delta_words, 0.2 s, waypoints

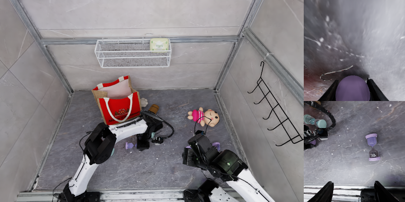R 175 708 253, -16 89 42, 97 22 -9, 65. L -70 878 382, -20 98 -2, 7 -1 -100, 43. Camera 897, 0 77 64, 100 1 0

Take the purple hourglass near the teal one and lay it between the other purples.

R left 20 up 9 near 5 tipaway 10 cw 6 tipleft 9 open 1 L left 2 up 3 near 1 tipaway 0 close 43
